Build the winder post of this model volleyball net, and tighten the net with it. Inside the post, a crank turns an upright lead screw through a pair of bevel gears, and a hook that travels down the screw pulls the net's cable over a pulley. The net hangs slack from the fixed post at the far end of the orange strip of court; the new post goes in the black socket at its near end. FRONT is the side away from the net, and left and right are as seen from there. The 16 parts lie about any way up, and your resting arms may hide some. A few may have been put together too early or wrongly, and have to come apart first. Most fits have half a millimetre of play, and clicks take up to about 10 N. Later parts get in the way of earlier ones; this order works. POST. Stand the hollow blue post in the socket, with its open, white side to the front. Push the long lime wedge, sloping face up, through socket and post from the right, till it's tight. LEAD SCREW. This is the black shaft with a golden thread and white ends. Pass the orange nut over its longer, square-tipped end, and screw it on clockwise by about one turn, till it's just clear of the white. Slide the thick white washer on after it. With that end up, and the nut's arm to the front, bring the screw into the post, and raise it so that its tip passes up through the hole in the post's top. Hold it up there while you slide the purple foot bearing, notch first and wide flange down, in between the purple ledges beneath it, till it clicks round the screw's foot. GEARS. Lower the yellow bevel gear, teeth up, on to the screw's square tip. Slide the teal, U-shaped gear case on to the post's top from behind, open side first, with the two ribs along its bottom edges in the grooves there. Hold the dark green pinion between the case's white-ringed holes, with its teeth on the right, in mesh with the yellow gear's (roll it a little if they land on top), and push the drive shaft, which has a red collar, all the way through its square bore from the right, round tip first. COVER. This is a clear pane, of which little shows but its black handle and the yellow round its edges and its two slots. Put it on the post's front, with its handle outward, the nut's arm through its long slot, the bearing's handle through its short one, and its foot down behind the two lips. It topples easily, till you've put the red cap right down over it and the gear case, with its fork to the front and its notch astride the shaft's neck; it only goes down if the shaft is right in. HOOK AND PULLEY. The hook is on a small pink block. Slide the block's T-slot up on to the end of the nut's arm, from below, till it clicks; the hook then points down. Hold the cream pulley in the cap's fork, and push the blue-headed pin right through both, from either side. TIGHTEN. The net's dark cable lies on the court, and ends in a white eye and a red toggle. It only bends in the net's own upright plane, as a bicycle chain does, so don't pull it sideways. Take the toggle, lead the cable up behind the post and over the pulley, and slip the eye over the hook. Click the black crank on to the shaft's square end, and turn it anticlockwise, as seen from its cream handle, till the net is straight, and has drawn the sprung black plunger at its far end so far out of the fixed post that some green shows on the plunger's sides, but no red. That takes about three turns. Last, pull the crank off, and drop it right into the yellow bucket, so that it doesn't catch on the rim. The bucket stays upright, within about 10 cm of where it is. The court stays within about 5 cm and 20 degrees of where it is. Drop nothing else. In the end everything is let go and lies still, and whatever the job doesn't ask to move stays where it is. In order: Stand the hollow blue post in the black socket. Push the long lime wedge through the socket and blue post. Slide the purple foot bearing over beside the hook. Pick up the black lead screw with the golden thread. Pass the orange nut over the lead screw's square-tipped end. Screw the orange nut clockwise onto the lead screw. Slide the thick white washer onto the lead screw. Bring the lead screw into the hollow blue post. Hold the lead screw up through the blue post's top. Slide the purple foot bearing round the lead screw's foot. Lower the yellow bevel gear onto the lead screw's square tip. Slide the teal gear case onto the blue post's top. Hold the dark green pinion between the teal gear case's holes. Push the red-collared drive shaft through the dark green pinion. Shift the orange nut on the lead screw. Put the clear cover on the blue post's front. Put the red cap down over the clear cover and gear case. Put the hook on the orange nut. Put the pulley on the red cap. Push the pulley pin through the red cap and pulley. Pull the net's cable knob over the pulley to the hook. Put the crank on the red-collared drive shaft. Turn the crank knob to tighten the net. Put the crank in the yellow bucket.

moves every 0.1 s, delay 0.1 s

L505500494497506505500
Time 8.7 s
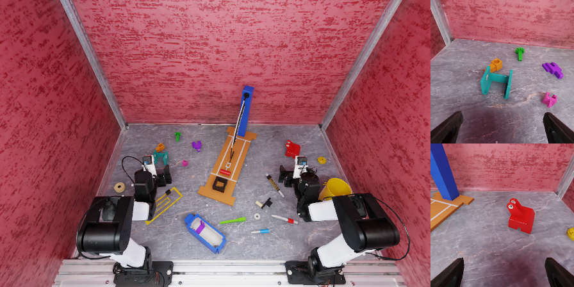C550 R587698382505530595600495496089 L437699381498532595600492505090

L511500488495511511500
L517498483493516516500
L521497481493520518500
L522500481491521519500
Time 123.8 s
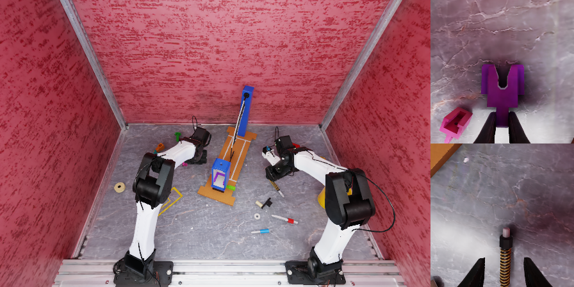C550 R567711378488596525588499548041 L478717400499592539600504495012

L514472485507527496490
L514473494508521496490
L513479498508518496490
L512485500508515496490
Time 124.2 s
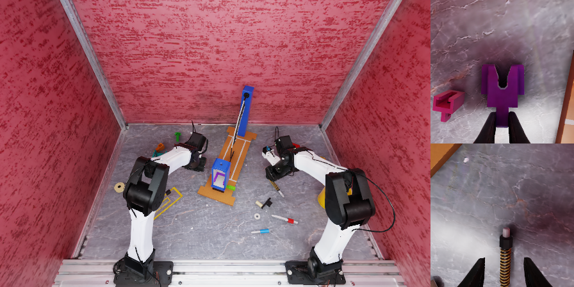C550 R567711378488596525588499548041 L479716393507593537597502475013

L511488499507514497490
L510486501507512496490
L509485502506509497490
L508488504505507497490
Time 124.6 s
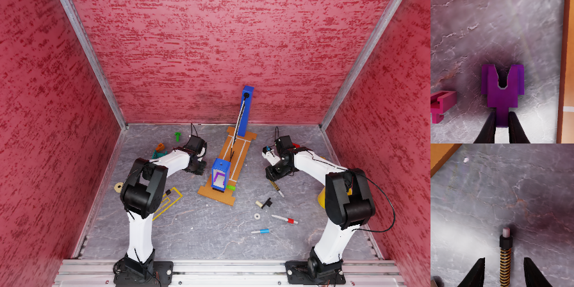C550 R567711378488596525588499548041 L480717390511592537594503465013

L508491505505505497490
L507494506504503497490
L506496505504503497490
L505499505503502497490
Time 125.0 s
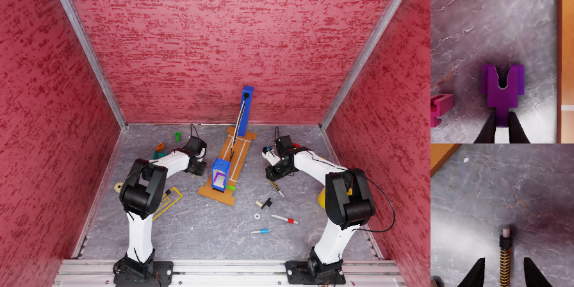C550 R567711378488596525588499548041 L481718390513591539593503462013

L505499504502502497490
L505498503502502498490
L505498502
L504497502
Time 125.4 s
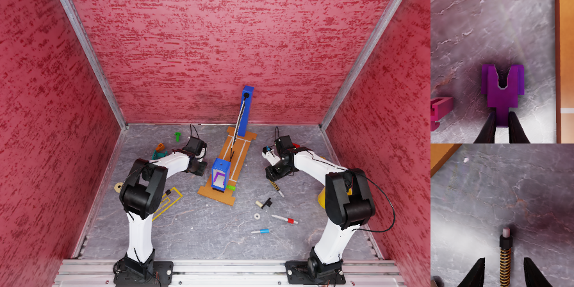C550 R567711378488596525588499548041 L481718391514590540592502462012

L503497502
L503497502
L503497501
L503497501
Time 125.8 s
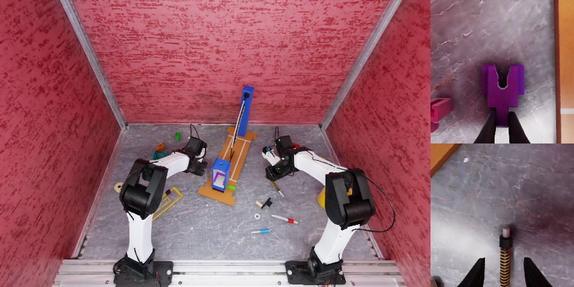C550 R567711378488596525588499548041 L481718391515590540592502461012

L502497502
L502497502
L501497502
L500497502
